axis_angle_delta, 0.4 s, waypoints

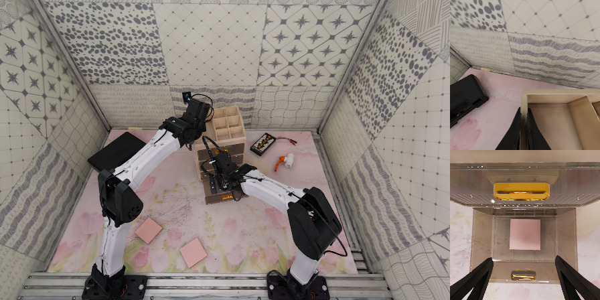R 346 -66 104, 49 11 -87, 21 -98 0, 93. L 530 79 273, 83 19 -52, 22 -97 -1, 9. Camera -114 -55 872, 64 0 -77, 0 -100 1

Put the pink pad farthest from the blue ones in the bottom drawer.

right position: -7.0 8.0 4.0; rotation: 0.28 -0.65 0.70 11.6; gripper: 9.3
left position: 0.0 -0.2 0.1; rotation: 0.45 -0.34 -0.82 0.7; gripper: 0.3
